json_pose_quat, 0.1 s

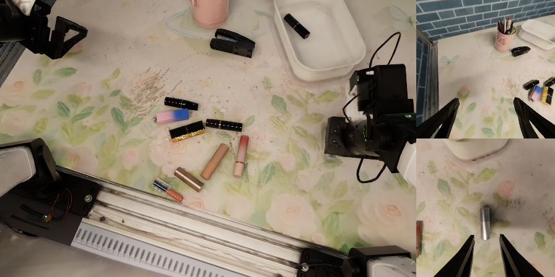R 244 -225 72, 39 8 -92, 20 -98 0, 43. L 268 336 187, 73 -27 -63, -34 -94 1, 92. Camera -94 -62 694, 39 12 -91, 30 -96 0
{"right": {"position": [0.244, -0.225, 0.072], "rotation": [0.020, -0.975, -0.097, -0.200], "gripper": 0.043}, "left": {"position": [0.268, 0.336, 0.187], "rotation": [0.081, 0.890, -0.155, 0.422], "gripper": 0.092}}

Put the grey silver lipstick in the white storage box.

{"right": {"position": [0.248, -0.224, 0.073], "rotation": [0.018, -0.971, -0.097, -0.217]}}
